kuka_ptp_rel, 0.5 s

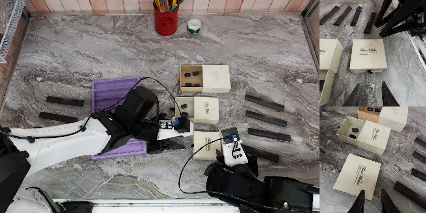R joints 71 52 23 -35 40 46, 162 -159 80, 71 12 -70, 24 -97 9, 27. L joints -44 97 44 6 40 32, 196 -43 70, -9 -82 -57, -100 8 5, 33. Camera 29 8 693, 40 1 -92, 0 -100 -1

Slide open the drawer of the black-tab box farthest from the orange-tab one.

R: PTP_REL {A1 2.74, A2 -0.19, A3 0.09, A4 -2.26, A5 1.38, A6 3.10}
R: GRIP(26.0)
L: PTP_REL {A1 -1.44, A2 -0.34, A3 -0.98, A4 1.31, A5 -0.99, A6 -1.02}
L: GRIP(32.7)
